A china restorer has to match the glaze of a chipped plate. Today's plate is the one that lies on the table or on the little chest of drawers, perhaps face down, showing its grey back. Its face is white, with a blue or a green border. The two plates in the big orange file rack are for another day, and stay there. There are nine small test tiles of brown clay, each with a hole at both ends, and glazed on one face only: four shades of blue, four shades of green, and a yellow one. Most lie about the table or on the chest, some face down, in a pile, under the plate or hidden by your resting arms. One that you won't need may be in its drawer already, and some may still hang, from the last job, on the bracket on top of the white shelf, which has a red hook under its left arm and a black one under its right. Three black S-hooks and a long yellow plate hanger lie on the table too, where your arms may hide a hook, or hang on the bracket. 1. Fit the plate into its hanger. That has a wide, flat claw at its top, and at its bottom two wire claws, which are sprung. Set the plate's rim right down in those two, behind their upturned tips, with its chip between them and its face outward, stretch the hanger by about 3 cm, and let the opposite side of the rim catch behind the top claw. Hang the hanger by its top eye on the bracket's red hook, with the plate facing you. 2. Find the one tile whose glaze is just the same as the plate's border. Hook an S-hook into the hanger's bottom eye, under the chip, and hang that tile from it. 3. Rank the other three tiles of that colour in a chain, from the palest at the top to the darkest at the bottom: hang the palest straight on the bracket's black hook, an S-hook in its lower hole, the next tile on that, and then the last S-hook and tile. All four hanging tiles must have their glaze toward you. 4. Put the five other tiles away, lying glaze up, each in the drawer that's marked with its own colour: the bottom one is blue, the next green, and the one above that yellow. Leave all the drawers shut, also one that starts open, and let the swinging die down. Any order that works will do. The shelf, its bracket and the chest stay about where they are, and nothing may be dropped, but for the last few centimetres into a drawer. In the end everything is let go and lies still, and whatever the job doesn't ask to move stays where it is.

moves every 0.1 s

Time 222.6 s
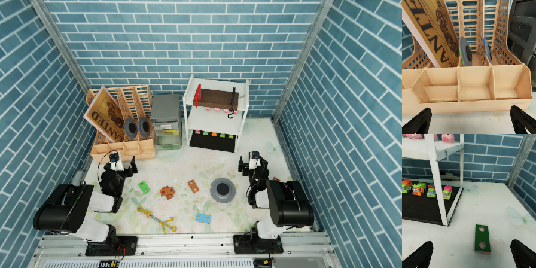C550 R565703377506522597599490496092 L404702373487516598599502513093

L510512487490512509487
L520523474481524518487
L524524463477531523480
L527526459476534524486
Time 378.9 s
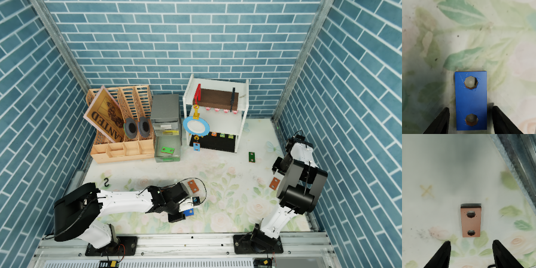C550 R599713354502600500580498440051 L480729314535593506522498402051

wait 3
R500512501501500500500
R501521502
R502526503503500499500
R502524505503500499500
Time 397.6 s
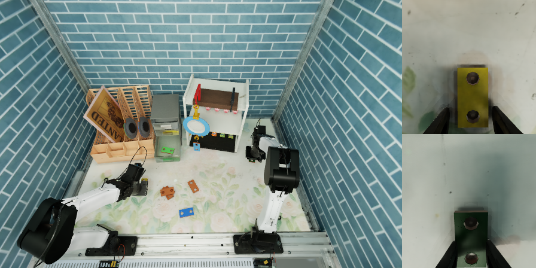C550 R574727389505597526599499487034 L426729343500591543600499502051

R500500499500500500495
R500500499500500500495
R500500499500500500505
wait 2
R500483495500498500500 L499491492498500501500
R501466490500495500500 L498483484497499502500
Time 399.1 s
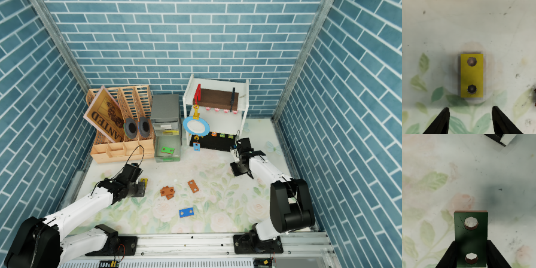C550 R546714362497595532594491534034 L426720338500591542600498503051

R426474498507480496500 L501495503
R425468503508480497500 L500496502
R423468507508480497500
R423472506507480496500
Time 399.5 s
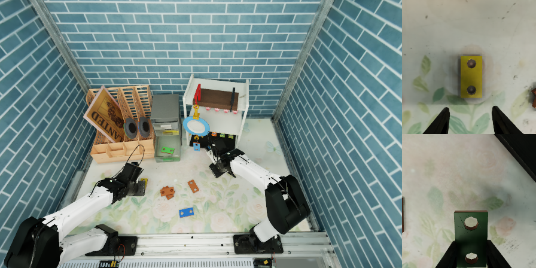C550 R519707361490592537580485558034 L426719339499591542600499503051

R424475503506479495500
R425474501506479495500
R425473502506478495500
R424473503506477495500
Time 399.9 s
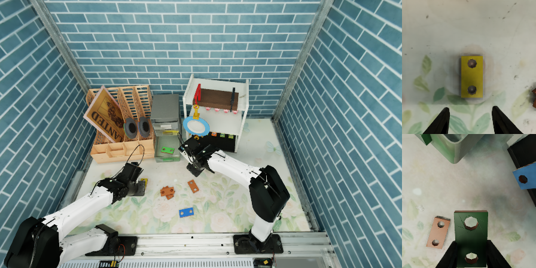C550 R492701361484591539563479575034 L426719338499591542600499503051

R425474505505475494500
R426476506505474493500
R432477518505473493500
R437479528505472493500
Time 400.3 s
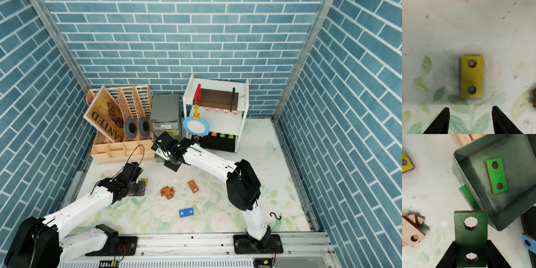C550 R468696365477589539543473586034 L426719338499591542600499503051

R460485547505475494500
R482491558505477495500
R501506551503485496500
R507515541501491498500
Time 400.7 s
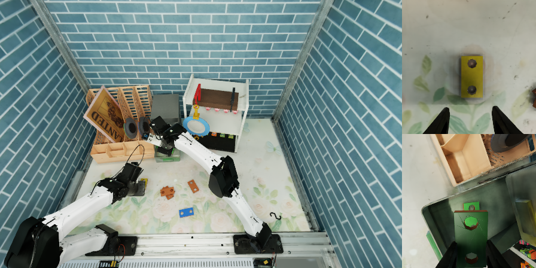C550 R457694386472587541525465590034 L426719338499591542600499503051

R503523522499494498500
R494524513500495500500
R490521509500495502500
R491518511501497503500
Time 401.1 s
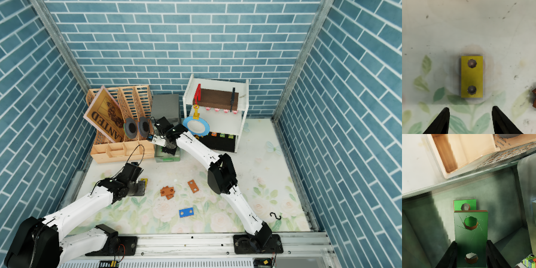C550 R459703390474588539521466592034 L426719338499591542600499503051

R493515510501498503500
R494515508
R496510507
R496504507
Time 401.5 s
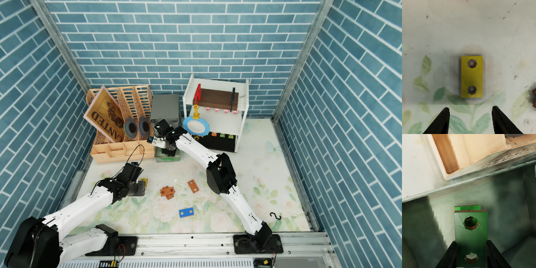C550 R458707390473588538520466592034 L426719338499591542600499503051

R497501506
R497501504
R498501503
R498501503
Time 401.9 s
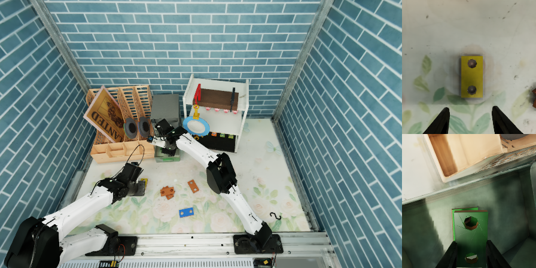C550 R457707392471588539520466592034 L426719338499591542600499503051

R499501502499499500514
R499501501499499500511
R499498500500500500507
R500495498
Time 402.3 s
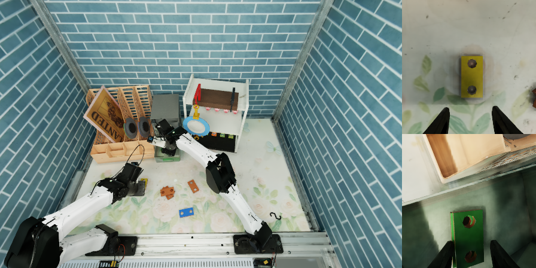C550 R457708392471588538520466592045 L426719338499591542600499503051

R501495498
R501495498
R501495498
R501495498
R501495498
R501495499
R501495500
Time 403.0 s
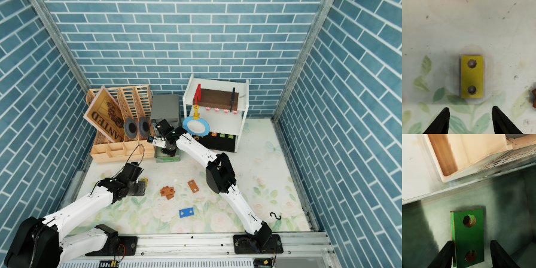C550 R457709392472588538519467592045 L426719339499591542600499503051

R501495500
R500495501
R500495501
R500495501
R499495501
R499495501
R499495501
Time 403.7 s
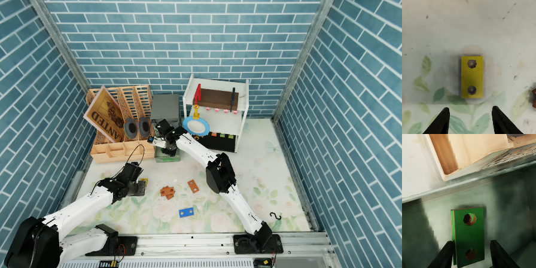C550 R457709392472588537519467592045 L426719339499591542600499503051

R499496501
R499496502
R500482493500501501500
R500468485500503501500
R509458471498510503500
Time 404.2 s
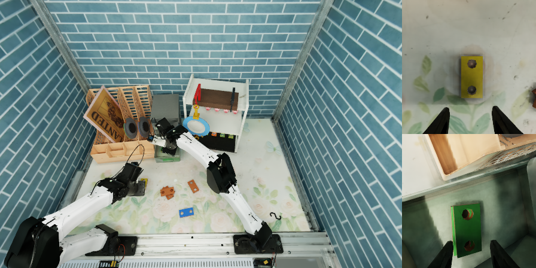C550 R458704391472588538522467592045 L426719339499591542600499503051

R516455459496516505500
R530474447491524506508
R539496445487531506508
R544523447485535506506
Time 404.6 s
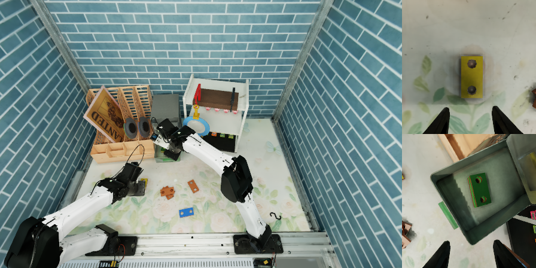C550 R469691373476590537543475587053 L426719339499591542600499503051

R541538451485537506500
R537546454485536506500
R532545457487535507500
R526541464489532507500
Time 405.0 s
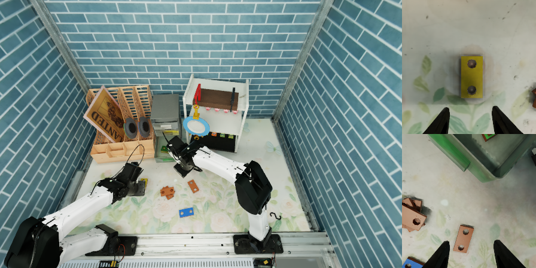C550 R484703356486595529570489570053 L426719339499591542600499503051

R523538468490528506500
R518534474492523505500
R517532475492518503500
R509523483495511502500
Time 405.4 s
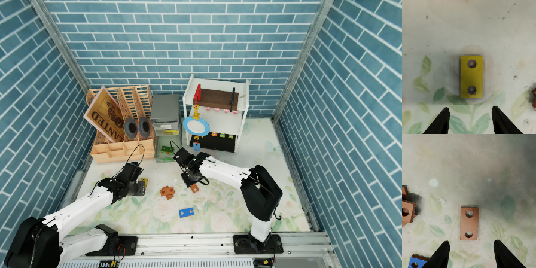C550 R491711348489596525584495554053 L426719339499591542600499503051

R502515491497506501500
R498510496498503501500
R499510496
R500510496
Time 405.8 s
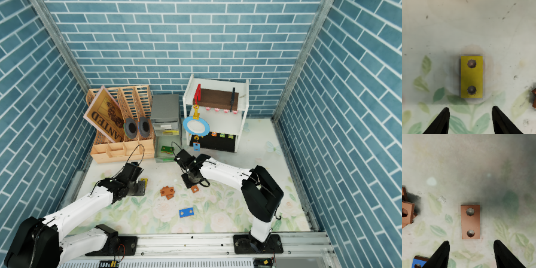C550 R491712347488596525587498549053 L426719339499591542600499503051

R500510496
R501510496
R501509496
R501508497
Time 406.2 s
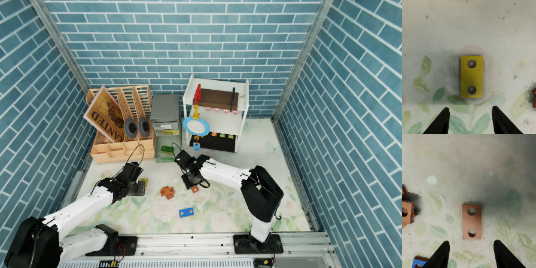C550 R491713346488596524587498549053 L426719339499591542600499503051

R501506498
R501505499
R501505500
R501504499
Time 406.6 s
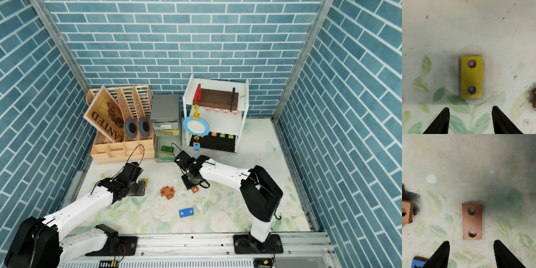C550 R491714346489597523587498549053 L426719339499591542600499503051

R501502500
hold
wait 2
R499510505501500500500
R497518509502500501500
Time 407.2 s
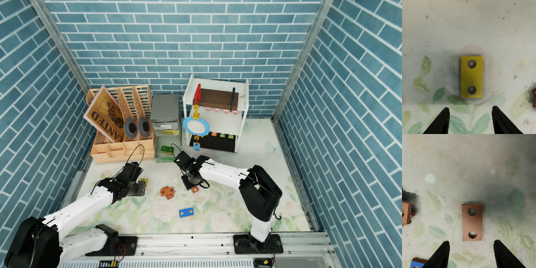C550 R491716346489597523587498549053 L426719339499591542600499503051

R496522512
R496515510
R496510510502499502500
R497508510502499502500
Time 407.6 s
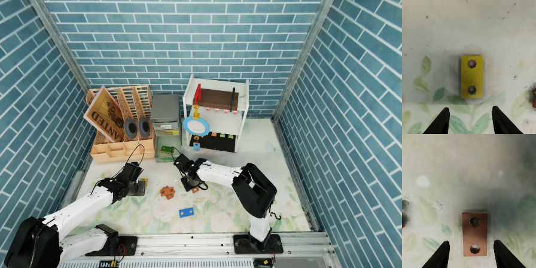C550 R490721347489597523587498549053 L426719339499591542600499503051

R499510508
R500511507
R500510506
R500506506
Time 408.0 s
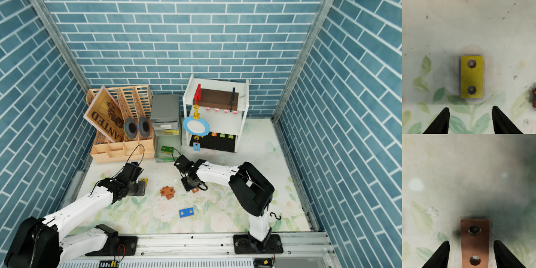C550 R490725348489597523587498550053 L426719339499591542600499503051

R501506505
R502506505500500499500
R502507504
R502505504
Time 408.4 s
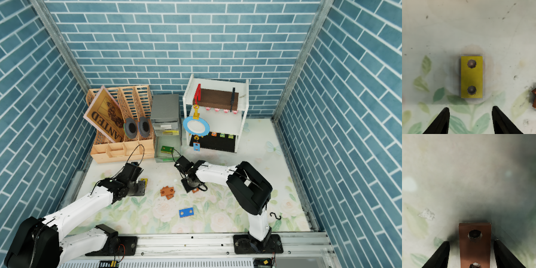C550 R490727348489597523587498550053 L426719339499591542600499503051

R501501505
R501500505
R501500505
R501500505
R501500505
R501500505501500500495
R501500503501499500495
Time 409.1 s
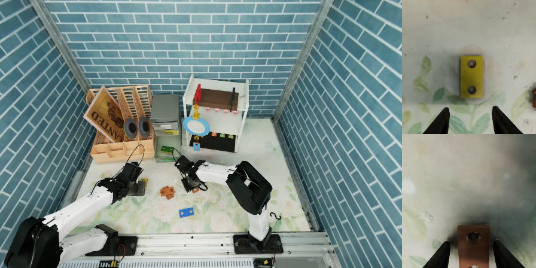C550 R490727349489597523587498550051 L426719339499591542600499503051

R501500502501499500490
R501500501501500499490
R501500500500500499490
R501500500500500499490
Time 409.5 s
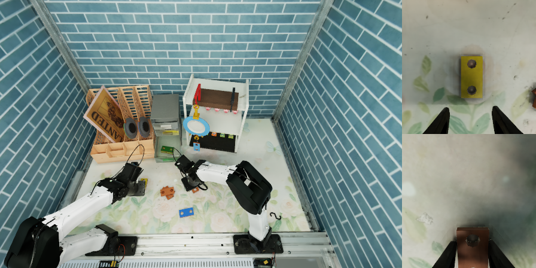C550 R490727349488597523587498550039 L426719339499591542600499503051

R501500499500500499490
R501500499500500499490
R501500499500500499490
R501500499500500499495
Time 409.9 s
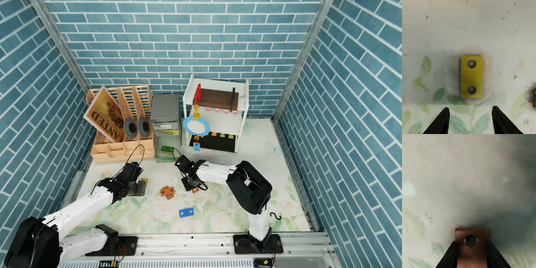C550 R490727349488597523587498550034 L426719339499591542600499503051

R501500499500500499495
R501500499500500499495
R501500500500500499505
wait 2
R500482498499501500500 L514487498497503487500
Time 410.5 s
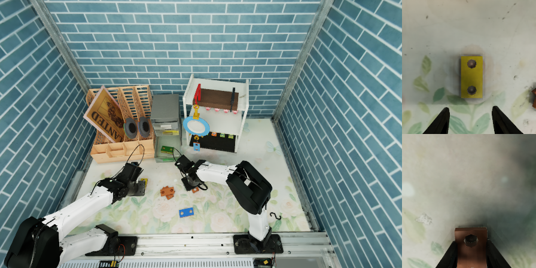C550 R490727349490597523587497550034 L427719338500591542600498503051

R499465495497501501500 L528474495494505475500
R493448498496505515500 L539457497494506464506
R487435501496510530500 L544447497495506459506
R485429501496513541500 L546445495494507457506
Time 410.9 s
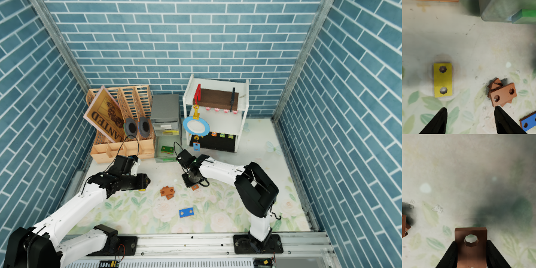C550 R491716349481596521589507545034 L437705341530586541594467499057

R485430502495515545500 L546445493493508456500
R483435501495514547500 L546443494493508455500
R479435500494513548500 L546440496494507454500
R479431502495512549500 L547436498495508453500
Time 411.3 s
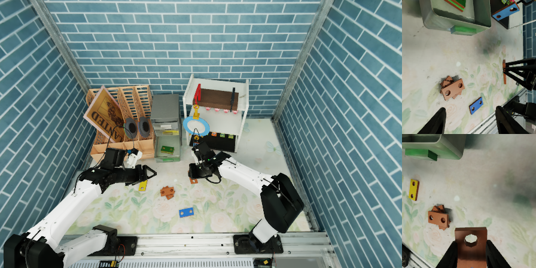C550 R490701350452584523587542527034 L449689341565568535573431498059

R478425504497512551500 L546432501496508453500
R480422504498512551500 L545427503498508453500
R482420504499512551500 L543424503499508453500
R483416504500512551500 L539429500499508456500
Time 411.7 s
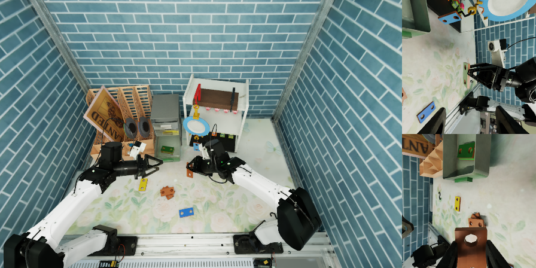C550 R488686352427561531566575509034 L462670344588534532537407498059

R486414505501512552500 L536436495499509458500
R488412503502512552500 L530449494498508465500
R491411502502512552500 L526459495498507471500
R492418499503509546500 L516471497499505480500
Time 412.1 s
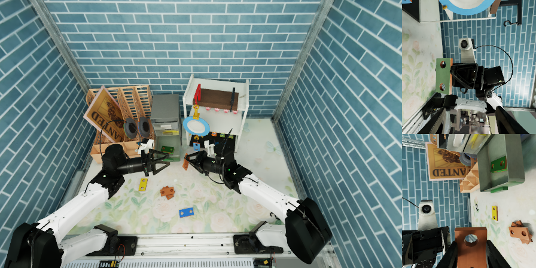C550 R485672354415531543532595496034 L472659344597506525506400501059

R494425496504508541500 L507480497501503488500
R496439494505504531500 L501485497503501493500
R499452494506502522500 L500492496503501496500
R502460495507500515500 L500497496502501498500
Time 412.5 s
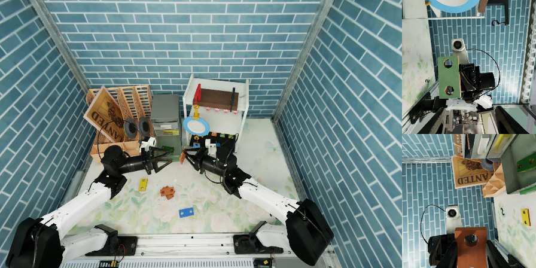C550 R483663355414513549510599492034 L473654344597498524498400500059

R502467493508499511500 L500500496
R501470491508498509500 L500501496
R501472491508497508500 L500501497
R500475492507497507500 L500500497
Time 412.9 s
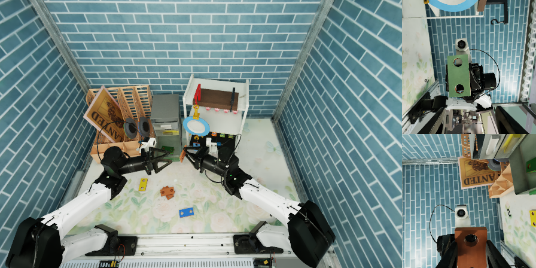C550 R484658354414507550505600494034 L473654343597497524498400499059

R500482494506498505500
R499491496504498503500
R499497497
R499500498
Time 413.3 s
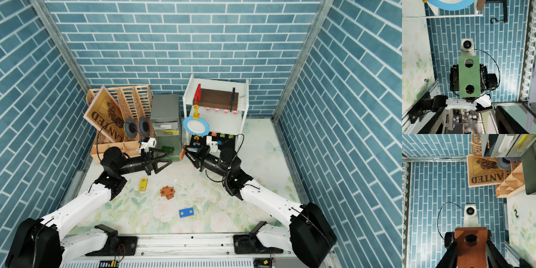C550 R484654353413502549501600499034 L473654343597497524497400499059

hold
hold
R500502501
R500502501
hold
R500502501
R500502501
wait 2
L510500504
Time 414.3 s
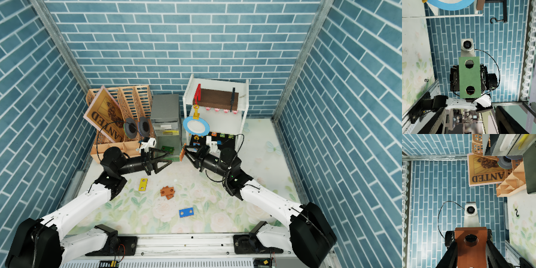C550 R484654353413501549501600499034 L473654343597497524497400499059

L517499506
L521499510499500501500
L514495514
L511491514501497500500
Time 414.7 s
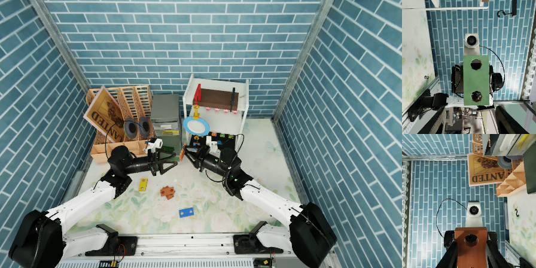C550 R484654353413501549501600499034 L479655342598499520499400500059

L510492512501497499500
L512494510
L510495510
L509492510501497499500
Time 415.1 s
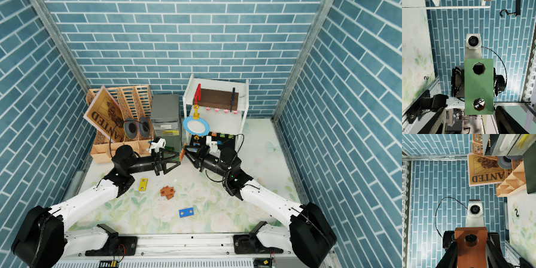C550 R484654353413501549501600499034 L482656343598500520499400502059

L509490510502498499500
L510491510502498499500
L510492510
L507493509
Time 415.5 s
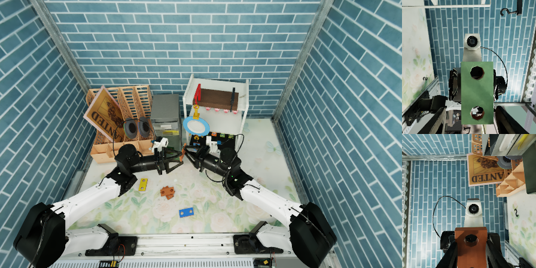C550 R483654353413501549501600499034 L484656343598500519499400501059

L504492509502498499500
L502492509502498499500
L501493509502498499500
L501493508
L501493508
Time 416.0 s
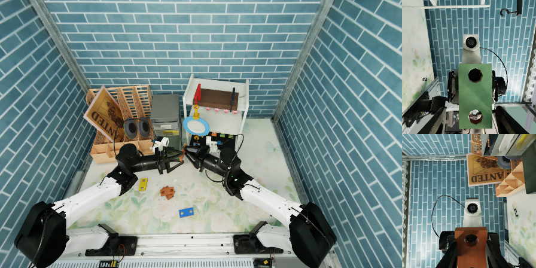C550 R483655353413502549501600499034 L485655343598500519499400501059

L501494507501498499495
L500496505501498499495
L499498503500499499490
L499498502500499499490
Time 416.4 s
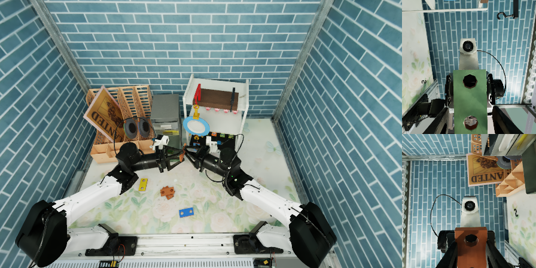C550 R483655353413502549501600499034 L485654345598499521499400500049

L499499501500500499490
L500500500500500500490
L500500500499500500490
L500500499499500500490
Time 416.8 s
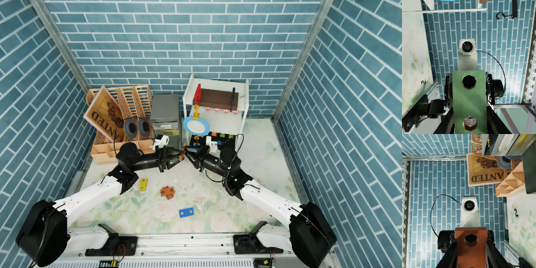C550 R483655353413502549501600499034 L485654345598498521499400500035

L500500500499500500490
L500499500500500500490
L500499500500500500495
L500499500500500500495
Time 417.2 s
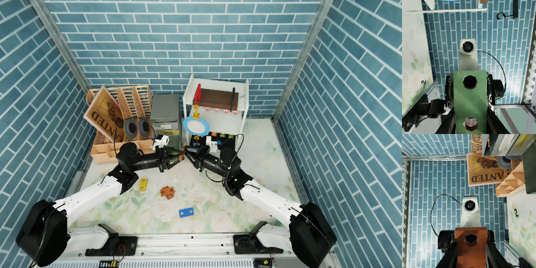C550 R483655353413502549501600499034 L485654345598499521499400500033

L500499500500500500495
L500499500500500500505
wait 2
R500500500499500500518
R500500500499500500518
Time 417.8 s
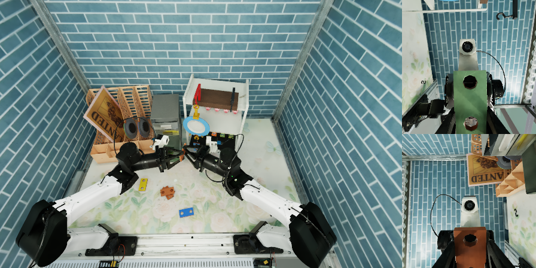C550 R483655353413502549501600499039 L485654345598498521498400500033

R500500500500500500512
hold
R500498500 L499502499
L499502499
L500502499
L500502499
L500502499
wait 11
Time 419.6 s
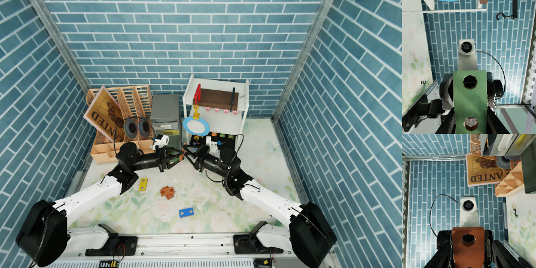C550 R483655353413502549502600498051 L485654345598499521499400500033

R514500489501498500500 L487513500505505506500
R529501478503496499500 L475526500510509513500
R526513472512489492500 L469536505517513521500
R515526472520482485500 L472539505522518525500
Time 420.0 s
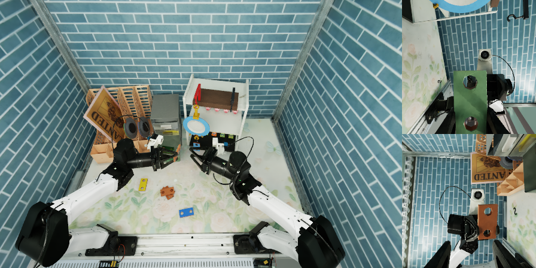C550 R491653348411499546502600507051 L477661349598510519512401490034

R494543479523476479500 L478534507526522527500
R484554483524473475500 L479537509526524529500
R480554485526471475500 L478541511525524530500
R481548485527470476500 L476541514525524532500
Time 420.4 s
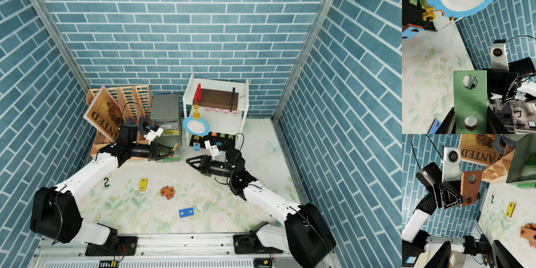C550 R487669345404513524520593531051 L471669356594533509534414462034

R482539485529470478500 L474540519527524533500
R483537484530470479500 L473540522527523534500
R484541484529470478500 L474539521526522533500
R485545484527470477500 L476536523525521533500
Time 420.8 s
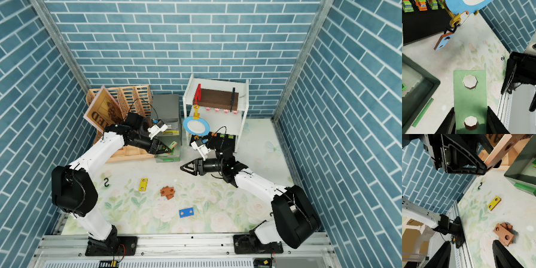C550 R482677346404527507525576559051 L465678366582557506547440435034

R485547482526470476500 L477533527525520532500
R487547481525470475500 L478530533525520532500
R489548482525470475500 L478530535525519532500
R491548485525471474500 L480529537525518532500
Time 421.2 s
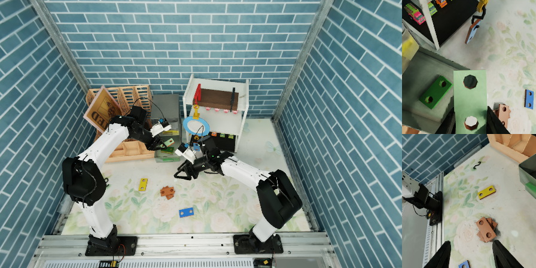C550 R473689344413549490516546587051 L456687379559579514546481414033

R493549486525472474500 L484529536523517530500
R494549486525473473500 L487528538522516527500
R495548487525473473500 L490532534515511518500
R496547489525474473500 L492536528509506509500
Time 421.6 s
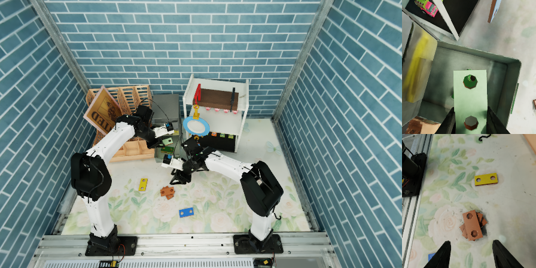C550 R466700343430570486497517599051 L451694388541588524535509407033

R494544489522475474500 L496539517503502503500
R493542488520477476500 L498543508
R499530490512484482500 L499538504498500501500
R508521492506491487500 L500532503497500500500
